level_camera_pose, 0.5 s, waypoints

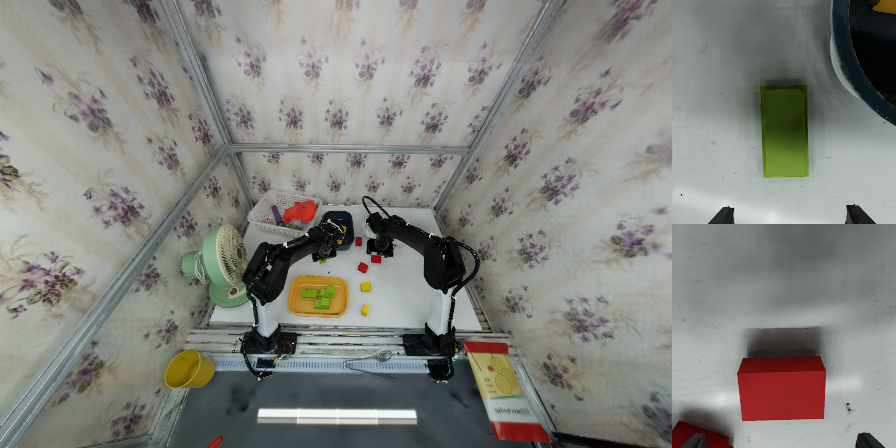R 212 790 507, 4 99 10, 99 -2 -14, 65. L -48 781 495, -8 94 34, 96 -1 27, 49. Camera 854, 1 75 66, 100 -2 0
R553698377504599510599498486065 L488695374492594534596499527049

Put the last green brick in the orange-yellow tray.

R553696376503599510599498487065 L487697374490594534596501527049
